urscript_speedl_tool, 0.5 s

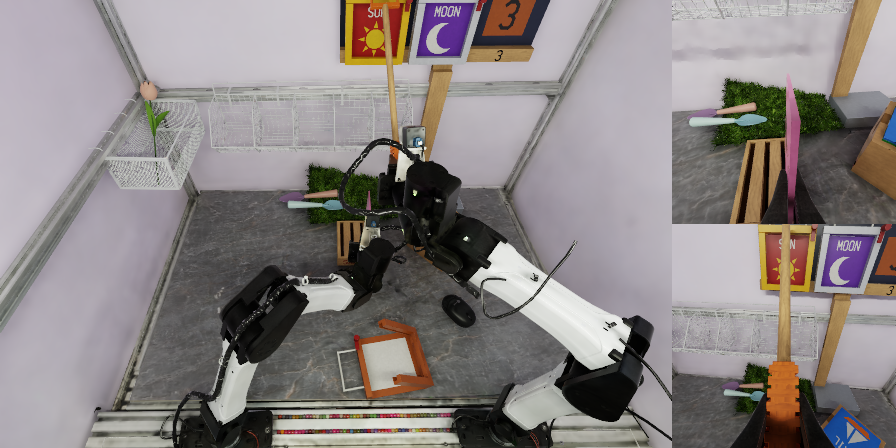R 119 421 504, -7 7 99, 100 -2 7, 21. L 85 719 559, 5 24 97, 100 4 -6, 3. Camera 877, 0 77 63, 100 0 0

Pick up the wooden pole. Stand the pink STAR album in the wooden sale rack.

speedl(in_tool([0.000, 0.001, -0.001, 0.00, 0.00, 0.00]), a=5) # right
rq_move(255) # right
speedl(in_tool([-0.003, 0.002, 0.008, 0.04, -0.02, -0.04]), a=5) # left
rq_move(255) # left
